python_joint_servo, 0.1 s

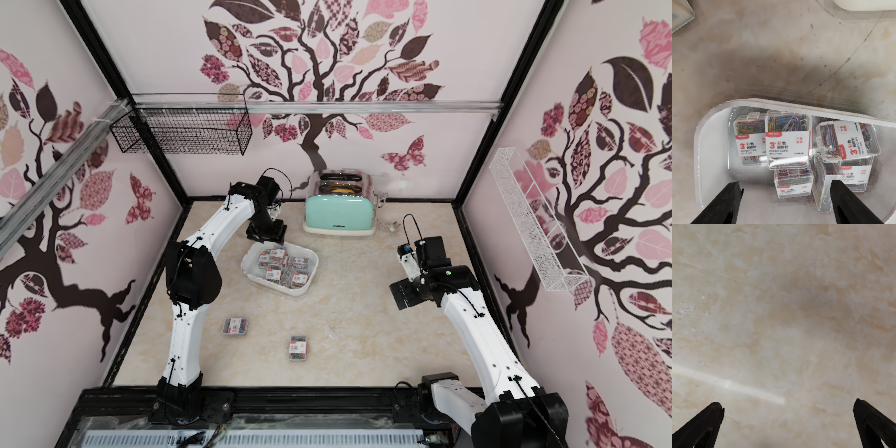R joints 7 64 55 -57 0 -14, 252 -270 170, 40 5 -92, 34 -94 9, 93. L joints -18 132 126 -77 2 -8, 452 148 124, 11 -6 -99, -20 -98 4, 62. Camera -117 -63 890, 64 0 -77, 0 -100 0
right.servo_j([0.118, 1.123, 0.957, -0.994, -0.004, -0.244])
right.gripper.move(0.093)
left.servo_j([-0.307, 2.311, 2.203, -1.337, 0.030, -0.131])
left.gripper.move(0.062)

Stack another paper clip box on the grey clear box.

left.servo_j([-0.315, 2.312, 2.203, -1.306, -0.017, -0.141])
left.gripper.move(0.063)
